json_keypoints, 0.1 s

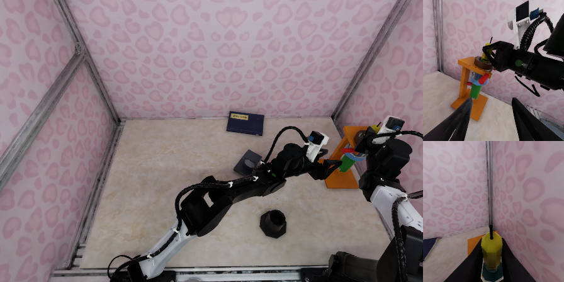R 396 -470 292, 92 -38 -7, -39 -92 0, 27. L 324 -320 242, 25 -97 0, -92 -23 32, 66. Camera -108 85 871, 63 -1 -78, -1 -100 0
{"right": {"points": [285.8, -424.2, 300.5, 405.2, -448.8, 292.0, 387.2, -491.9, 291.8]}, "left": {"points": [294.3, -203.3, 241.9, 284.8, -329.6, 255.5, 363.2, -309.6, 227.8]}}

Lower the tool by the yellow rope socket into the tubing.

{"right": {"points": [288.2, -426.0, 289.1, 402.1, -462.8, 276.1, 394.4, -481.3, 276.0]}, "left": {"points": [294.3, -203.3, 241.7, 284.6, -329.7, 255.5, 363.4, -309.5, 227.6]}}
